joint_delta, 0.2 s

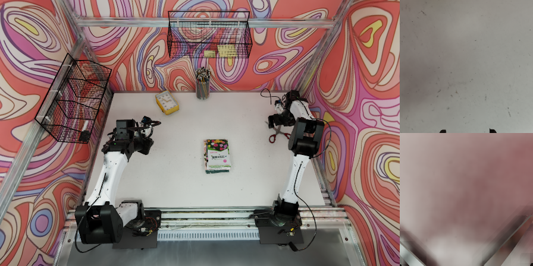R joints -13 135 110 -55 -4 -20, 483 -404 15, 18 3 -98, 12 -99 0, 93. L joints 0 63 52 -42 15 21, 295 261 166, 57 -26 -78, -42 -91 0, 29. Camera -192 39 985, 54 -1 -84, -1 -100 0

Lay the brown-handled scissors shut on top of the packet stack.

R505514500512502501501 L500500500500500500501
